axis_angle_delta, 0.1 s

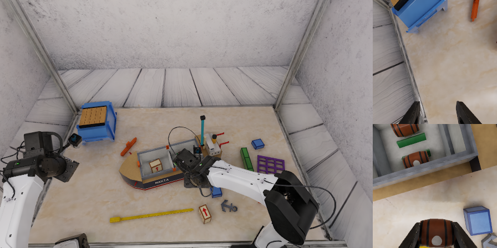R 255 -93 83, 39 2 -92, -2 -100 -2, 42. L 261 372 201, 53 14 -84, -33 -87 -36, 44. Camera -136 -49 865, 66 -1 -75, -2 -100 -1

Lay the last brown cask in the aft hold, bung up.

right position: 2.5 0.8 5.2; rotation: -0.28 0.36 0.89 5.6; gripper: 3.1
left position: 0.0 0.0 0.0; gripper: 4.3
